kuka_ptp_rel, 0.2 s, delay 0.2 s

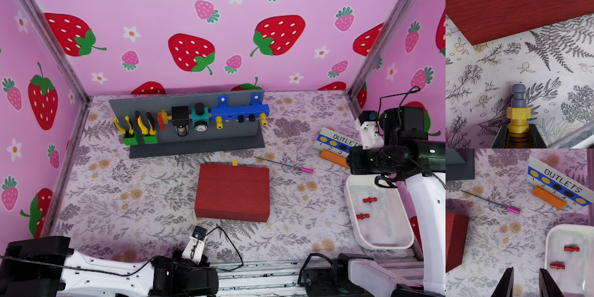R joints -6 65 78 -74 -3 -6, 254 -327 262, 50 0 -87, 0 -100 0, 27. L joints -90 70 21 -20 -36 -58, 96 97 26, 58 -27 -77, -43 -90 -1, 18. Camera -90 42 874, 55 -4 -84, -5 -100 1

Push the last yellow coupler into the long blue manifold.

R: GRIP(27.1)
L: PTP_REL {A1 5.07, A2 5.90, A3 10.30, A4 -3.32, A5 0.54, A6 1.46}
L: GRIP(0.0)
